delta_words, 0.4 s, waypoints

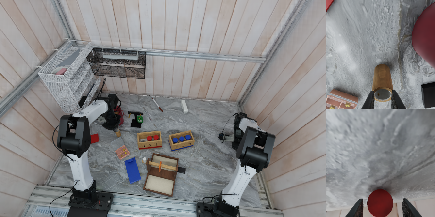R 476 854 409, 34 93 -17, 49 -2 87, 48. L -280 811 510, 1 100 0, 38 -1 93, 22. Camera 880, 1 77 64, 100 -2 0

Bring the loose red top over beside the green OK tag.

R down 4 near 3 tipnear 1 open 1 L left 1 up 13 near 1 tipaway 0 close 1
